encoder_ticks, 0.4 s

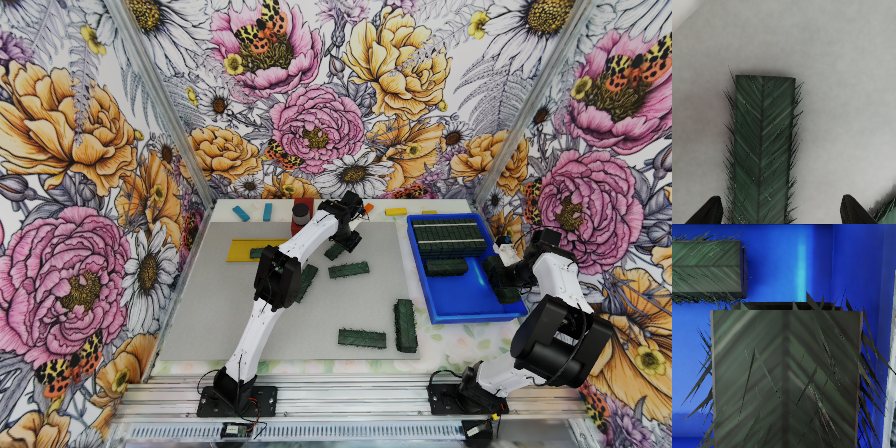R joints -32 89 67 -53 -10 -33, 290 -450 119, 33 1 -95, 3 -100 0, 39. L joints -32 142 133 -62 -2 7, 472 11 77, 30 -14 -94, -63 -77 -9, 67. Camera -134 51 885, 65 -1 -76, -1 -100 0
1685,3056,2815,1443,1930,1678,39,1685,3660,3561,1344,2021,2131,67

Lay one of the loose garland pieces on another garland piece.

1685,3056,2815,1443,1930,1678,27,1708,3678,3586,1344,2031,2193,68
